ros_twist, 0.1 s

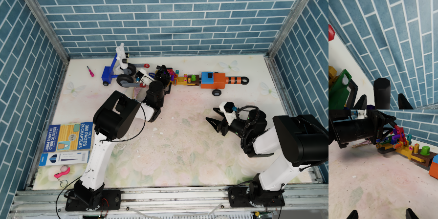R 318 -172 80, 63 74 -22, 76 -65 0, 55. L 549 37 110, 99 -13 1, -5 -32 94, 38. Camera -100 31 833, 51 0 -86, -2 -100 -1

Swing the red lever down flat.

right_twist: {linear: {x: 0.000, y: 0.000, z: 0.000}, angular: {x: 0.00, y: 0.00, z: 0.00}}
right_gripper: {position: 0.055}
left_twist: {linear: {x: 0.000, y: 0.000, z: 0.000}, angular: {x: 0.00, y: 0.00, z: 0.00}}
left_gripper: {position: 0.003}
